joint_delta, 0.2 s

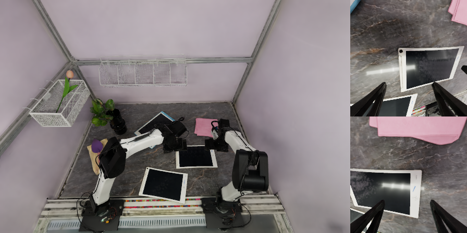R joints -5 90 57 -49 -10 -5, 293 -302 56, 15 17 -97, 1 -98 -17, 90. L joints -53 122 101 -53 3 -53, 284 -84 75, 10 -27 -96, 0 -96 27, 90. Camera -112 -61 874, 64 -1 -77, -2 -100 0

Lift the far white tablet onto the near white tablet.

R492546547397478474500 L488587614424540492500
